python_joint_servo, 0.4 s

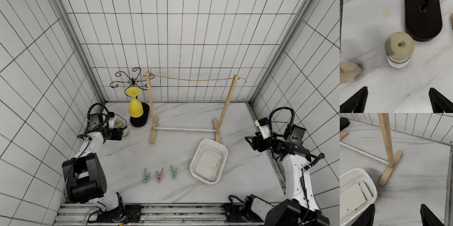R joints -29 63 54 -41 -38 -37, 301 -350 219, 74 30 -61, 38 -92 0, 61. L joints 18 90 60 -26 14 19, 389 386 118, 59 -7 -80, -11 -99 1, 86. Camera -117 67 896, 64 0 -76, 0 -100 0
right.servo_j([-0.501, 1.105, 0.951, -0.718, -0.667, -0.641])
right.gripper.move(0.061)
left.servo_j([0.307, 1.574, 1.051, -0.456, 0.242, 0.337])
left.gripper.move(0.086)

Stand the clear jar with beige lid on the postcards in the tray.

right.servo_j([-0.507, 1.114, 0.983, -0.744, -0.719, -0.664])
left.servo_j([0.301, 1.574, 1.075, -0.439, 0.261, 0.340])
